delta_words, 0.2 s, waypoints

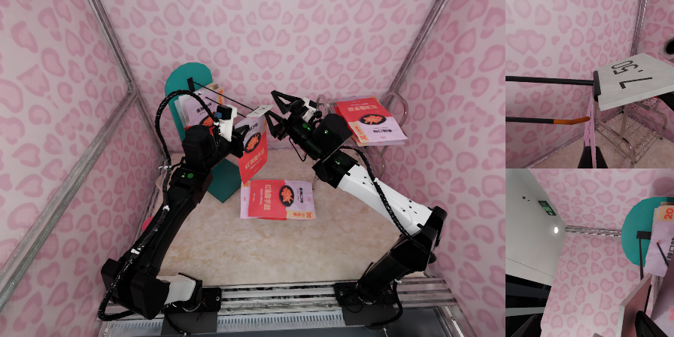R 52 327 526, -67 -34 66, -24 94 24, 69. L -23 407 522, 62 -3 78, 78 -6 -62, 3. Camera 870, 0 75 66, 100 0 0

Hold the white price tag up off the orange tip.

R right 0 close 1 L left 9 down 5 away 8 tipnear 1 ccw 2 close 2
